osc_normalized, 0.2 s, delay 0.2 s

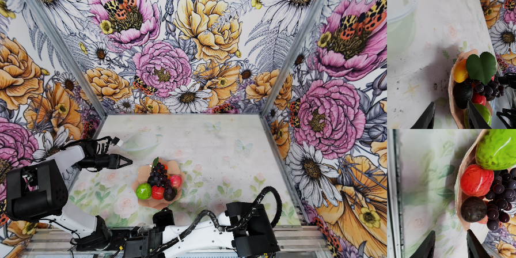R 73 45 95, 64 10 -76, 74 17 65, 39. L 302 252 111, 22 -82 -53, -37 -57 73, 41. Camera -63 -62 797, 64 -1 -76, -1 -100 0

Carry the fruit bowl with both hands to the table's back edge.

[-0.009, 0.024, -0.022, -0.012, -0.023, 0.016, 0.15, 0.000, 0.000, 0.000, 0.000, 0.000, 0.000, 0.15]
